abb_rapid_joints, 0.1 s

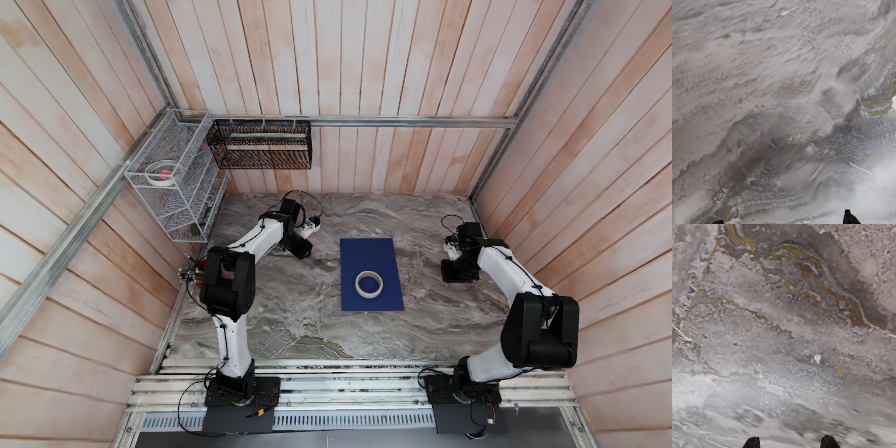R joints -5 89 62 -53 -1 -4, 302 -328 85, 17 0 -99, 0 -100 0, 29. L joints -14 115 88 -46 10 27, 429 163 67, 24 -24 -94, -69 -73 1, 53. Camera -115 51 892, 63 -1 -78, -1 -100 0
T_ROB_R: MoveAbsJ [-4.9,88.9,62.3,-53.2,-0.9,-4.5], vmax, fine, tool0;
T_ROB_R: g_MoveTo 29.4;
T_ROB_L: MoveAbsJ [-14.2,115.4,88.4,-45.6,10.5,27.3], vmax, fine, tool0;
T_ROB_L: g_MoveTo 52.7;

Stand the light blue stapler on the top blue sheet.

T_ROB_R: g_MoveTo 30.7;
T_ROB_L: MoveAbsJ [-3.0,113.6,88.1,-41.2,16.4,32.5], vmax, fine, tool0;
T_ROB_L: g_MoveTo 56.4;
